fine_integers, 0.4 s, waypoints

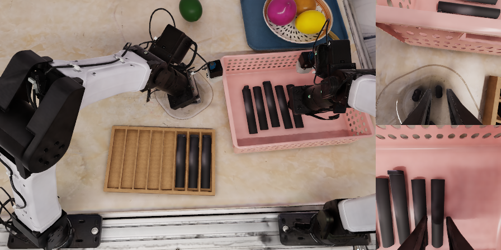R 314 -291 28, 29 2 -96, 8 -100 1, 31. L 339 -15 29, 11 -52 -85, -97 -23 2, 23. Camera -5 16 710, 36 -2 -93, -1 -100 1
31427,-29136,2798,-30997,-1248,-4637,3103,33861,-1504,2859,21384,-16840,5956,2320

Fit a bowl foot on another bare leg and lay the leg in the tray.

31471,-29132,2117,-30992,-1211,-4623,2983,33953,-1514,2121,21296,-16900,6022,2188
